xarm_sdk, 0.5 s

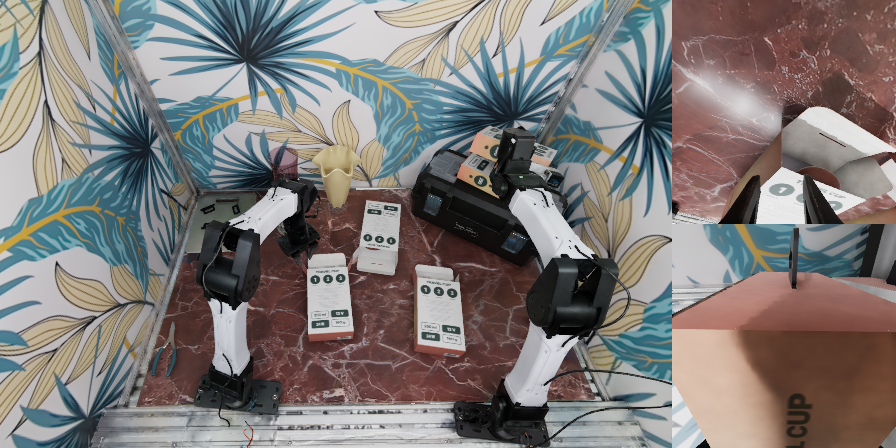R 583 -348 306, 83 -46 -33, -29 16 -94, 56. L 344 199 90, -12 -9 -99, 67 -75 -1, 30. Camera -135 55 883, 61 6 -79, 10 -100 0
right.set_servo_cartesian([582.6, -347.9, 306.2, -109.3, 0.2, -119.1])
right.set_gripper_position(526)
left.set_servo_cartesian([344.1, 198.9, 89.5, -179.3, 8.4, 41.9])
left.set_gripper_position(281)

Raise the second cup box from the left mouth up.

right.set_servo_cartesian([581.6, -345.2, 299.1, -111.0, 0.6, -118.4])
right.set_gripper_position(512)
left.set_servo_cartesian([344.2, 198.9, 89.6, -179.4, 8.4, 41.9])
left.set_gripper_position(284)
